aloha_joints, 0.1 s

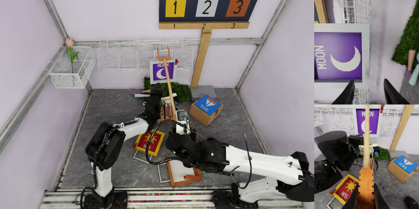R joints 76 77 72 -32 61 34, 233 -21 321, 94 13 -31, 14 -99 0, 21. L joints -39 108 69 40 -28 91, 501 51 265, 99 -12 0, 0 1 -100, 48. Camera -117 64 877, 63 -1 -77, -1 -100 0
[-0.689, 1.876, 1.204, 0.707, -0.488, 1.592, 0.53, 1.330, 1.350, 1.261, -0.567, 1.068, 0.591, 0.23]

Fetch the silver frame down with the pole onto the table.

[-0.685, 1.878, 1.209, 0.694, -0.478, 1.588, 0.54, 1.330, 1.350, 1.261, -0.565, 1.068, 0.589, 0.00]
